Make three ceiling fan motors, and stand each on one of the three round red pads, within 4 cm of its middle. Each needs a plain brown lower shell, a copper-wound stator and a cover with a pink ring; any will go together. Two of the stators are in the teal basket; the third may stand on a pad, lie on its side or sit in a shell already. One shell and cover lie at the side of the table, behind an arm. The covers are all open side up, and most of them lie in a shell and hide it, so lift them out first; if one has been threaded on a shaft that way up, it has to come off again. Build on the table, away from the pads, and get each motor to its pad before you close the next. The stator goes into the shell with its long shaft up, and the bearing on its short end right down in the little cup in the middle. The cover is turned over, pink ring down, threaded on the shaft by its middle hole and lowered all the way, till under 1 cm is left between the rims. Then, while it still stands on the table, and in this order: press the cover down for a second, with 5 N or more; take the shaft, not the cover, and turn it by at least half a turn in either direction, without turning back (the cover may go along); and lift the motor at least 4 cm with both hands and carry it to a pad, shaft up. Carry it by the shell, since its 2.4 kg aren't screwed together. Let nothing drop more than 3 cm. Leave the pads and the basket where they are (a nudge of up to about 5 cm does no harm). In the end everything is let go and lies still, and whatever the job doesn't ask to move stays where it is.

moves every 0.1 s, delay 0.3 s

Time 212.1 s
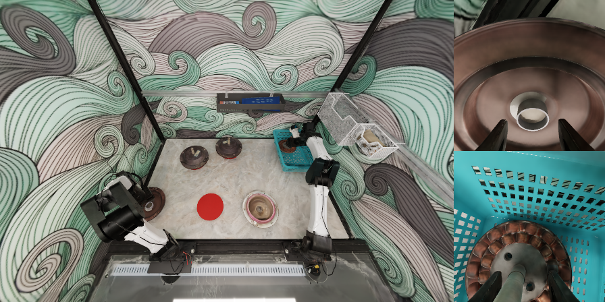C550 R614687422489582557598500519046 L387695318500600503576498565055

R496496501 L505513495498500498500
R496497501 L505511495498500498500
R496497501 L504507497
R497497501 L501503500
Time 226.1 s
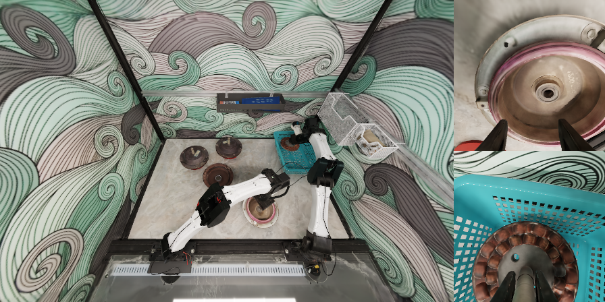C550 R613677419490582556598500519019 L544685313499600501549501413055

L507492493498503498500
L506491494499502498500
L505491496499501498500
L503491497
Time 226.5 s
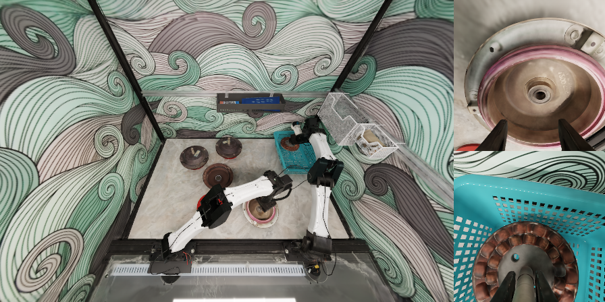C550 R613677419490582556598500519019 L546685311500600500545500411055

L503491498
L503491499499500497500
L502492499
L501494499
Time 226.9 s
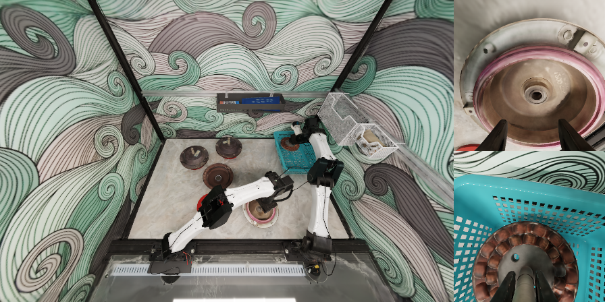C550 R613677419490582556598500519019 L547685310499600500544500410055

L501494499
L501494500
L500494501
L500494501
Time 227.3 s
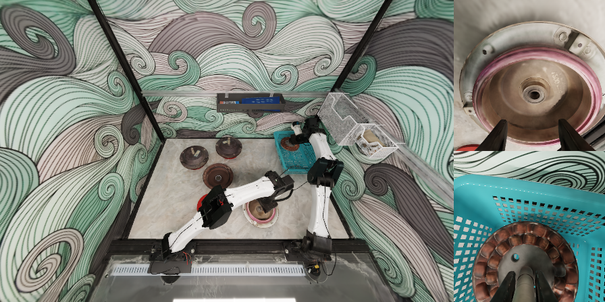C550 R613677419490582556598500519019 L547684310500600499544499410055

L500495501
L500495501
L500495501
L500495501
L501495500
L501496500
L500498500
hold
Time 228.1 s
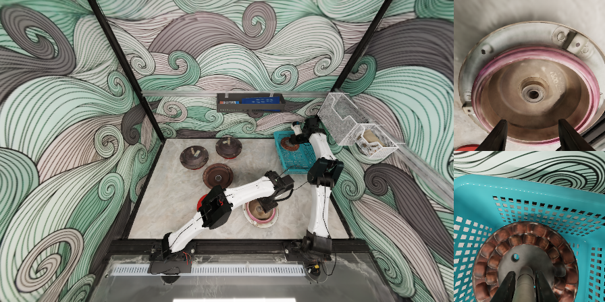C550 R613677419490582556598500519019 L547683309501600499544498410055

hold
hold
hold
hold
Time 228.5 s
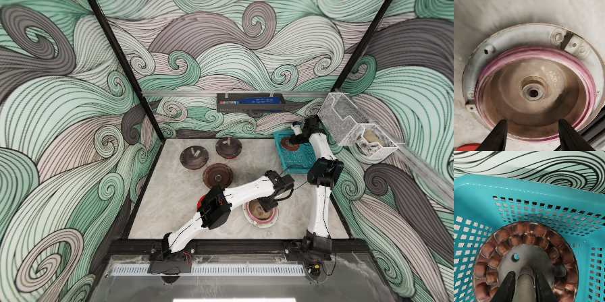C550 R613677419490582556598500519019 L547683309502600499544498410055

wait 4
L501510500
L502520499
L502531499
L504536500
L506526501
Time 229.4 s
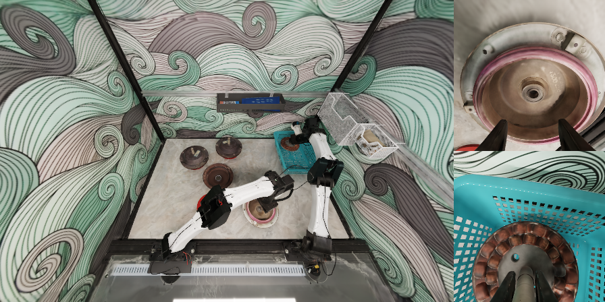C550 R613677419490582556598500519019 L547685309501600499544498410055

L508522502
L509521502
L506518501
L503514500
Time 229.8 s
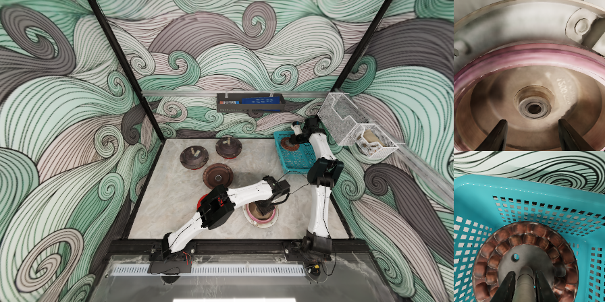C550 R613677419490582556598500519019 L546694309501600498544498410055

L503511500
L501511499
L500510498
L499510498
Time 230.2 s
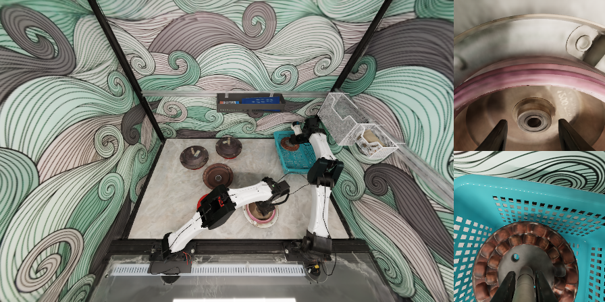C550 R613677419490582556598500519019 L548696309503600499544498410055

L499510498
L499510498
L498510498
L498509498
L499506499499500502460
L499503499499500501460
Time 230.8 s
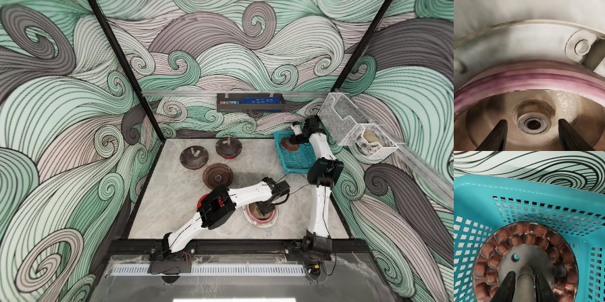C550 R613677419490582556598500519019 L548696309503600499544498410055

L500501499499500500464
L500501500500500500464
L500501500500500500464
hold
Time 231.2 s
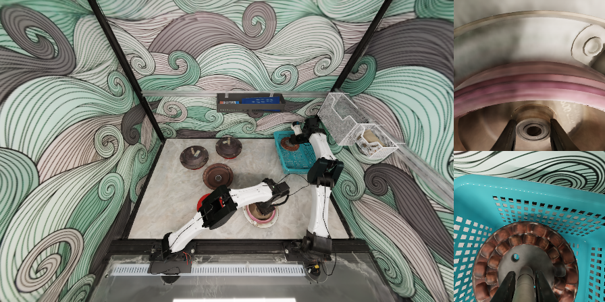C550 R613677419490582556598500519019 L548698309502600499544498410037

hold
L500492500
L499484500
L499477500
L499469499
L499469499
L500470500
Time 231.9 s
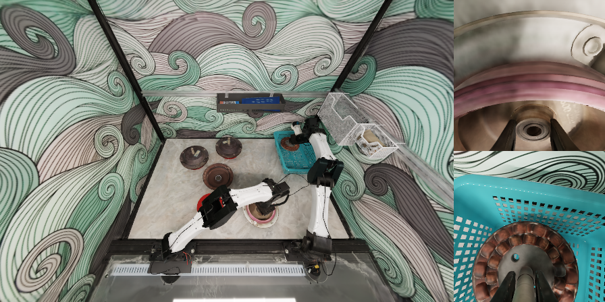C550 R613677419490582556598500519019 L548698309501600499544498410037

L503470501501500497490
L505471502502500496490
L507471503502500495490
L507470503502500494490
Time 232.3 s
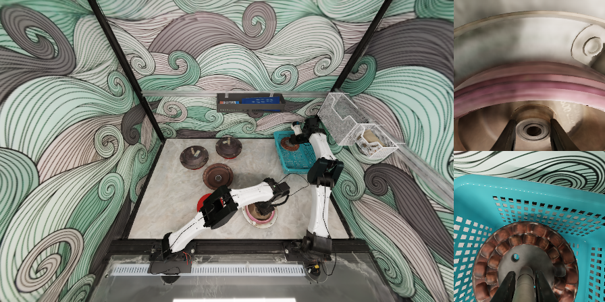C550 R613677419490582556598500519019 L546698308497600497544499410037

L507472503502500494490
L505477502502500495490
L503480501502500496490
L503481501502500496490
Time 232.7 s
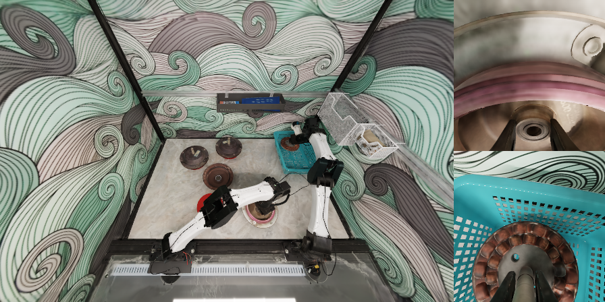C550 R613677419490582556598500519019 L547696309497600497544499410037

L504482502502500496490
L504486502502500496490
L503493501
L502501501
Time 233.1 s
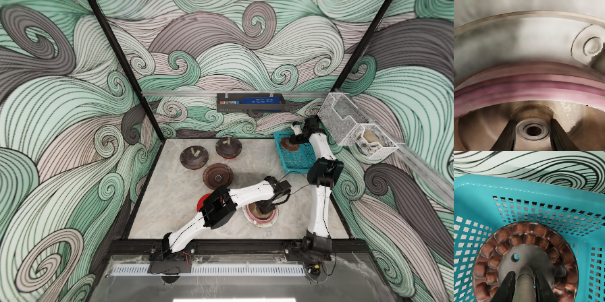C550 R613677419490582556598500519019 L547692309499600498544498410037

L501506500
L501507500
L501507500
L500507500
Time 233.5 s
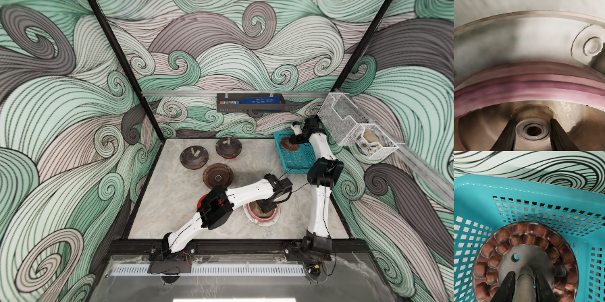C550 R613677419490582556598500519019 L548689309502600499544498410037

L500507500
L499507500
L498507500
L497507500
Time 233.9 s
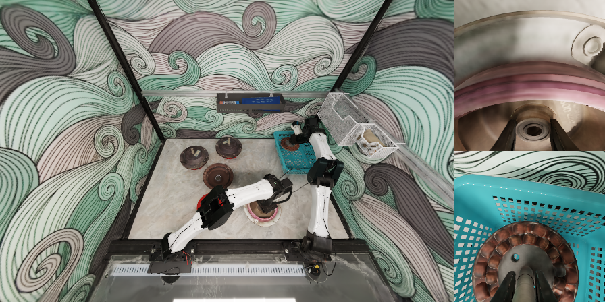C550 R613677419490582556598500519019 L548689309503600499544498410037

L497506499
L497506499
L498504500
L499504500
L499503500
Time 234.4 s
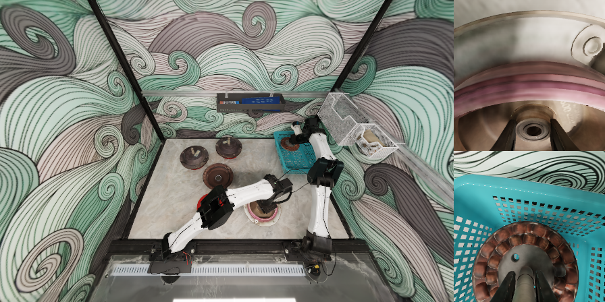C550 R613677419490582556598500519019 L548689309503600499544498410037

L499503500
R501492495 L491499509497499499490
R503483491500499500490 L483495518495498497490
R502472484500498500490 L475488524494498492490
R501461477500497500490 L470475531496498487490
R501452474501496500490 L474461531498499483490
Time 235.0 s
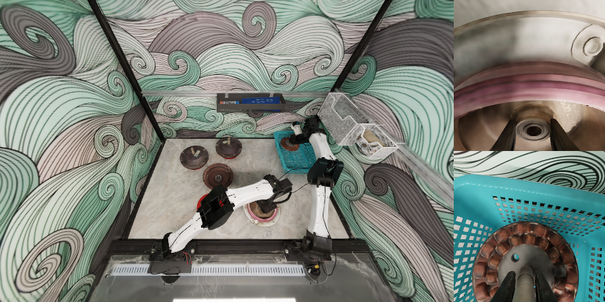C550 R613677419490582556598500519019 L547691309502600496544496410037

R494446471503495500490 L480449527501501477490
R486448469503494500490 L484448521502503473490
R479457468502494501490 L482454516502504474490
R473467470501494501490 L479461512502504475490
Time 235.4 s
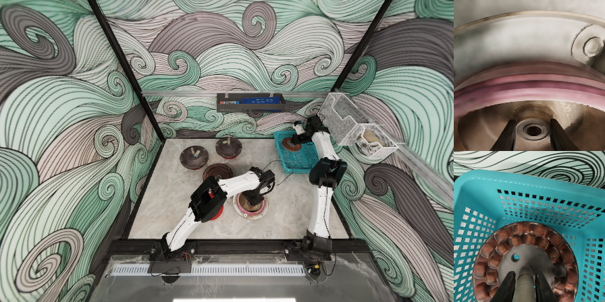C550 R614669414490583555598499520019 L533691320507599491550489414037

R467477471499493502490 L478466513503504475490
R462483473499493502490 L478467514504504474490
R458488475499493502490 L478467513506504473490
R456489474499494502490 L479466511508505472490
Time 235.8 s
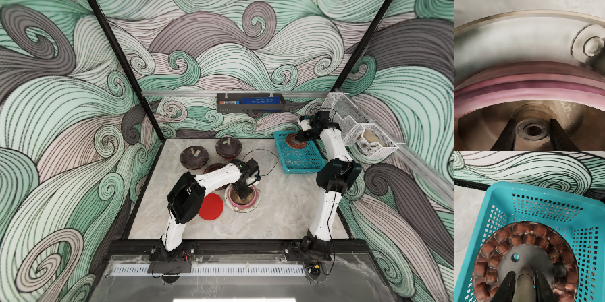C550 R611657406490582557598498521019 L522683322521597490549481415037

R458488477500496501490 L480466509510505472490
R460488480502497501490 L480468507511506472490
R462489482502498500490 L480469507512506472490
R464491483 L479471507512506472490
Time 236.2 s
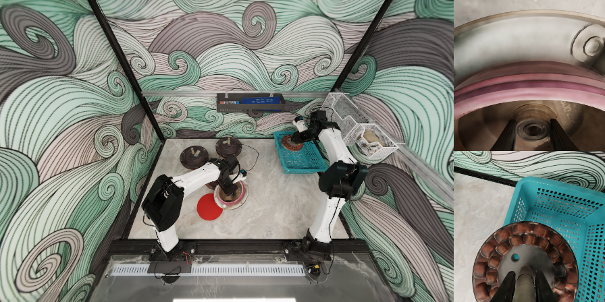C550 R598652397484583553596500528019 L505678325537592493548474416037

R477496489 L492473507511506476490
R477499490502501500490 L493473506513506476490
R476501489 L490473505514506475490
R472502487501501499490 L482472502515505473490
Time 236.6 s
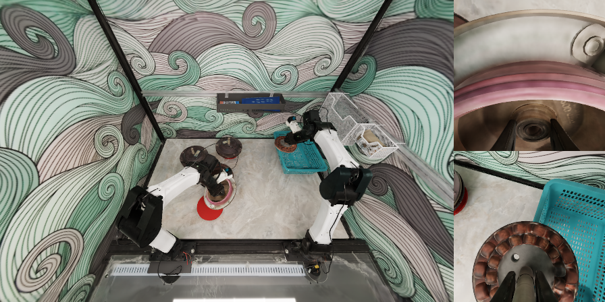C550 R585648391481583553595501532019 L491675326550587499547472416037

R477501490 L488473505513504477490
R472500491 L490471506515504477490
R470501490 L489469505516505475490
R468503488502501498490 L484468502516504474490
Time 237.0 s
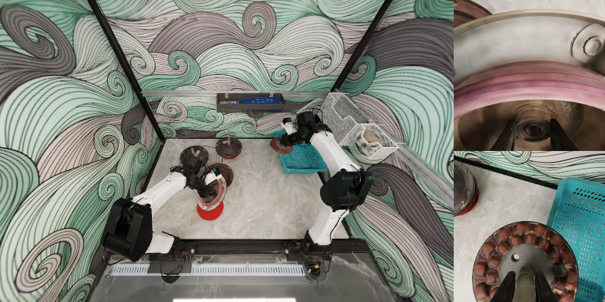C550 R576647386481583552595501533019 L480674325559580506547472416037

R463505486 L478467504517501475490
R461505487 L481465502518501475490
R465505490502502499490 L486464500517501475490
R466505491503502499490 L490464499518501475490
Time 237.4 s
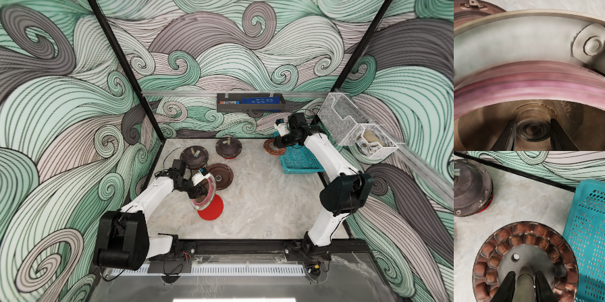C550 R565647382480583552594501535019 L469671326567573516548474417037

R467506493503503499490 L493463498519501476490
R471506493503504498490 L495464498519500477490
R469507493503504498490 L499465498519501479490
R467508493503504498490 L504467498519502480490
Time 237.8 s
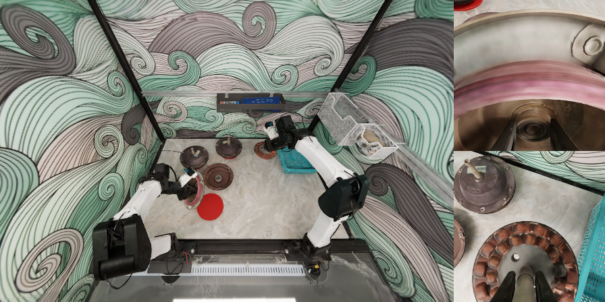C550 R553647377477583551593502538019 L459668326571565526552476418037

R469509494504504498490 L507469498518503481490
R467511495503504498490 L510471499515503483490
R466514496503504497490 L512471501513503484490
R470515498503505497490 L513472503512504484490
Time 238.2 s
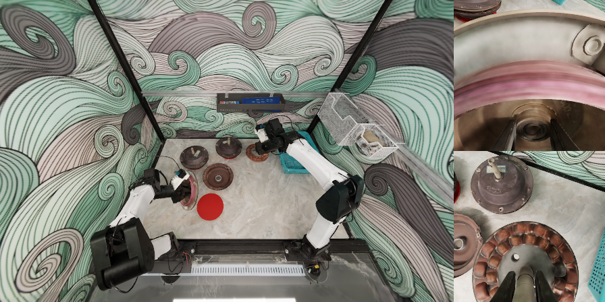C550 R538648372475583550592503540019 L454665324574557536554480418037

R468518501503505496490 L513473503512504484490
R466521503503506496490 L512474503511504485490
R467523507503506496490 L512474503510503485490
R464523508503506496490 L511475503509503485490
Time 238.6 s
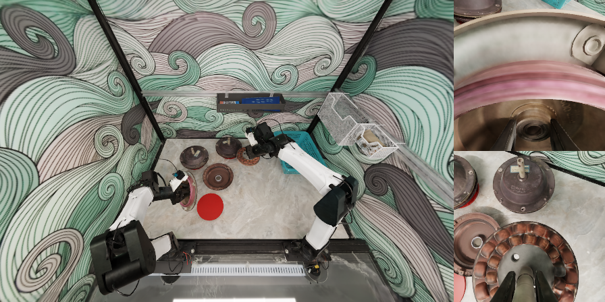C550 R526648366473583549591505542019 L454665323575555537554482418037

R463521508504506496490 L511477503508503486490
R465517509506506496490 L510480503507502488490
R465518508506506496490 L509483502506502490490
R464520508506506496490 L507485502505502491490
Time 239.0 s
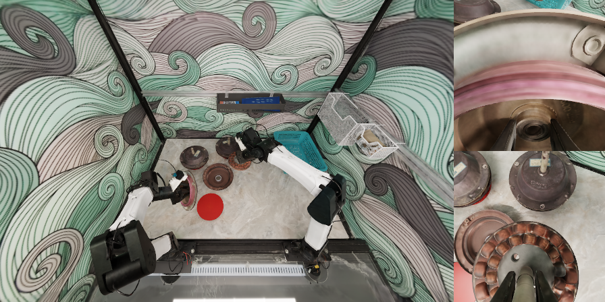C550 R513653362473584547590505543019 L454663323577551538552483416037

R467521509505507496490 L506489501503501493490
R467524508505507496490 L504492500502501495490
R467526507505507495490 L503495500501500497490
R471526508506507494490 L502497500
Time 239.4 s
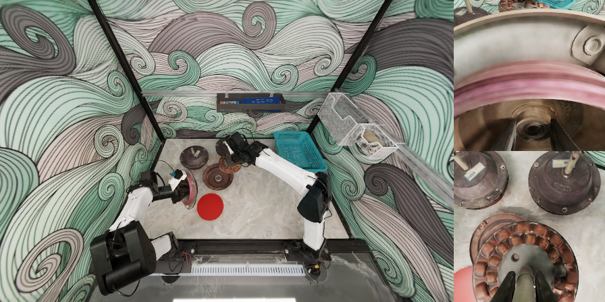C550 R501655360471583547589506544019 L455660324580545539550484415037

R474529508506507494490
R479531508505507494490
R489527511506507494490
R497528514507507494490 L500502500
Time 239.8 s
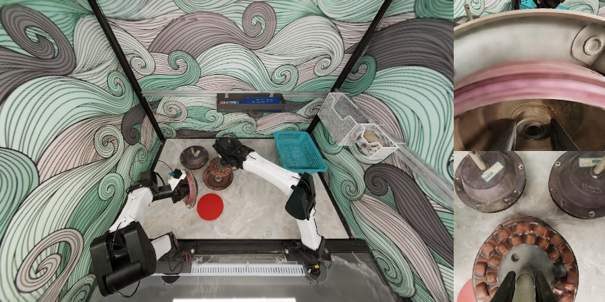C550 R489660358470583547589507545019 L456658324582541540550484415037

R503527516507508494490
R505528517508508494490
R507533516507507493490
R508538513506507492490
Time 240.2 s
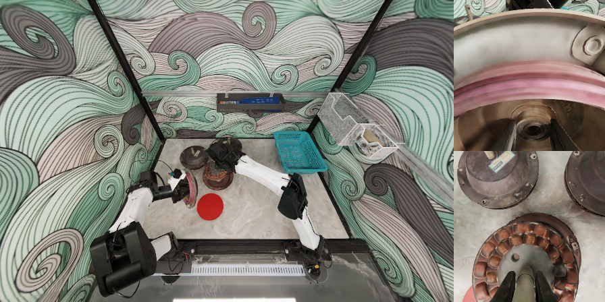C550 R482665356469584545589508545019 L456658324582541540550483415037

R510538511505506491490
R510536512505506492490
R508533512506506492490
R508532513506506493490
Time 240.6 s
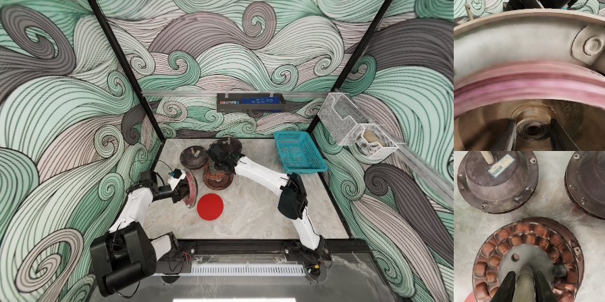C550 R482668357469583547589508544019 L456658324582541540550483415037

R508531513506506493490
R509530512506506492490
R509528511505506492490
R510527511505506492490
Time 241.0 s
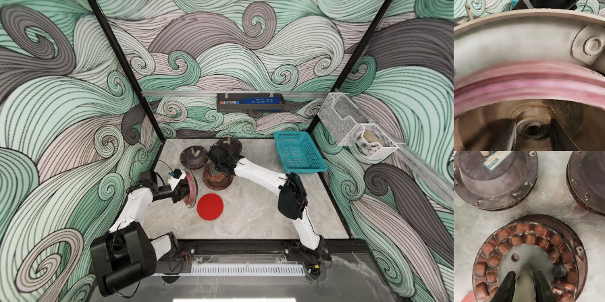C550 R482670357469583547589508544019 L456658324582541540550483415037

R510526511505506492490
R510527511505506492490
R510527511505506492490
R510525510505506492490
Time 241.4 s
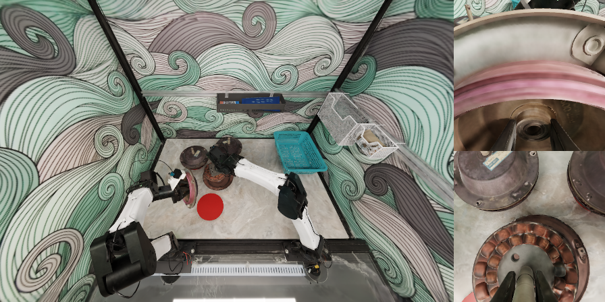C550 R482671357469582547589508544019 L456658324582541540550483415037

R510518508504505492490
R509506506504504494490
R506494505504503497490
R504489503504502499490
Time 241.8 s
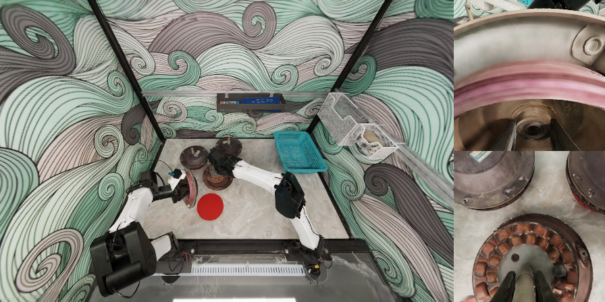C550 R483679358474583549591503542019 L456658324582541540550483415037

R502489502503501500490
R501490500
R500491500
R500491499
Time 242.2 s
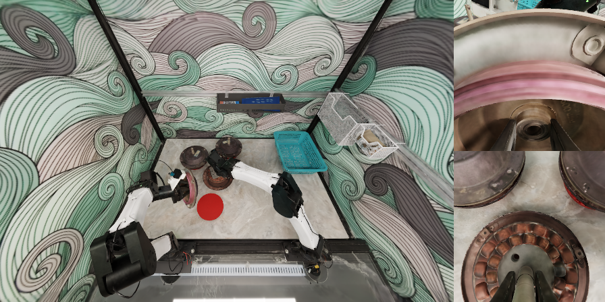C550 R484680360478583552592499540019 L456658324582541540550483415037

R500491499
R500491500
R500492500
R500492500
R502494498
R503496495
R503499494
R501503495
